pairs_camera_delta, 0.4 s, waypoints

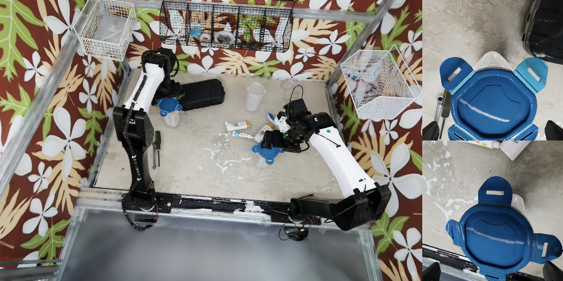R 242 26 853, -29 32 90, 96 13 26, 93. L -190 -172 956, -7 35 93, 90 -39 21, 93. Camera 944, 2 -47 -88

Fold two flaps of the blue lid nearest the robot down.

R: position x=-1 y=+0 z=+12 rotation rx=+0.1 ry=+0.6 rz=+1.3 grip=+1 | L: position x=+0 y=+0 z=+0 grip=+1
